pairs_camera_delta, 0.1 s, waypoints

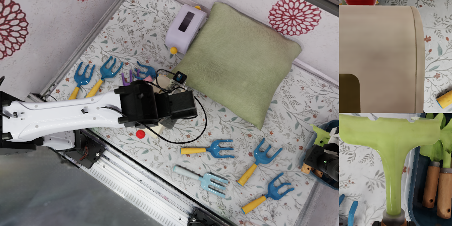R 482 138 612, 28 -6 96, 87 44 -23, 22. L -7 -11 588, 18 -5 98, 85 52 -13, 36. Camera 756, 0 -20 -98

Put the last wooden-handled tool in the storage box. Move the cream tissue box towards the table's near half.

R: position x=+92 y=+9 z=+16 rotation rx=+1.2 ry=+3.2 rz=+7.3 grip=-22 | L: position x=+29 y=+35 z=+19 rotation rx=+1.9 ry=-2.6 rz=-7.1 grip=-36
